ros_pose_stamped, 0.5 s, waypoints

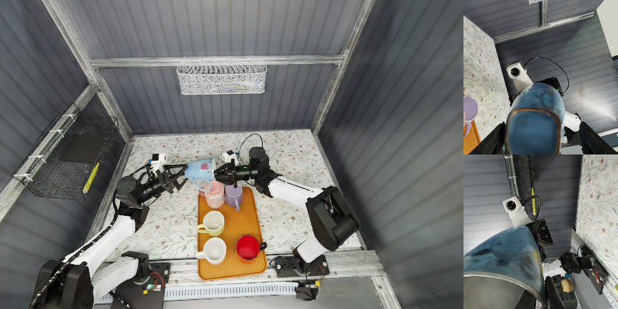R 273 23 253, -2 100 -7, -8 -7 -99, 6. L 270 116 292, 45 -89 11, -26 -1 97, 72. Camera -142 -37 874, 64 -2 -77, -4 -100 -1
right_pose: {position: {x: 0.2726, y: 0.0229, z: 0.2532}, orientation: {x: -0.731, y: 0.024, z: 0.035, w: 0.681}}
right_gripper: {position: 0.0065}
left_pose: {position: {x: 0.2704, y: 0.1162, z: 0.2924}, orientation: {x: 0.662, y: 0.079, z: 0.258, w: 0.699}}
left_gripper: {position: 0.0721}

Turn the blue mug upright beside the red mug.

right_pose: {position: {x: 0.2549, y: -0.0044, z: 0.2532}, orientation: {x: -0.829, y: -0.080, z: -0.106, w: 0.544}}
right_gripper: {position: 0.0000}
left_pose: {position: {x: 0.3208, y: 0.1181, z: 0.2718}, orientation: {x: 0.721, y: 0.222, z: 0.166, w: 0.635}}
left_gripper: {position: 0.0497}
